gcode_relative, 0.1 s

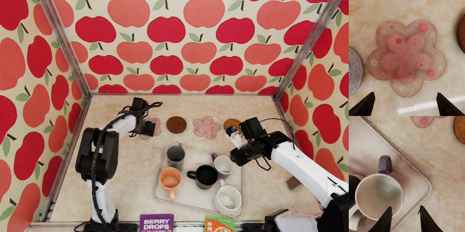R 262 -194 127, 28 16 -95, 50 -86 0, 41. L 445 214 54, 41 -8 -91, -19 -98 0, 84. Camera -129 82 879, 63 -2 -78, -1 -100 2

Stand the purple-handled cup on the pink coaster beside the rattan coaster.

T1 G91 G1 X0.4 Y-0.2 Z0.2 A-0.1 B-0.1 C-0.2 S40.6
T2 G91 G1 X0.1 Y-0.3 Z0.4 A0.0 B0.0 C0.0 S85.0
